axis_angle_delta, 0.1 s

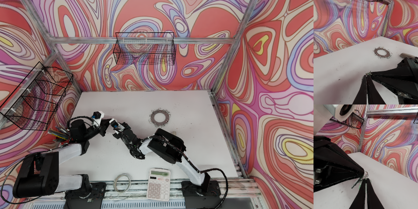R 343 179 140, 79 62 1, 60 -77 23, 2. L 346 209 153, 74 -64 -22, -65 -76 2, 1. Camera -121 -65 873, 63 -1 -77, -2 -100 0

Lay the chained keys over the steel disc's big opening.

right position: -0.1 0.3 -0.4; rotation: -0.40 0.12 0.91 0.9; gripper: 0.0
left position: 0.2 0.1 0.3; rotation: -0.39 -0.84 0.38 1.1; gripper: 0.0
